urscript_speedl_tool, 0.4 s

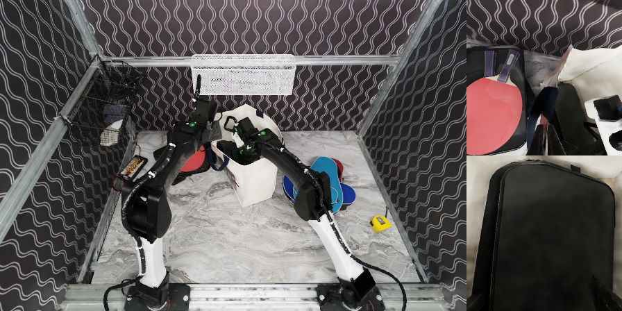R 10 793 630, -36 87 34, 90 23 37, 93. L -91 648 646, 6 70 71, 98 -18 10, 6. Camera 892, 0 77 63, 100 0 0

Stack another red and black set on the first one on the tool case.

speedl(in_tool([0.005, 0.020, -0.009, 0.11, 0.01, 0.04]), a=5) # right
rq_move(1) # right
speedl(in_tool([0.000, -0.002, 0.000, 0.00, 0.00, 0.00]), a=5) # left
rq_move(255) # left
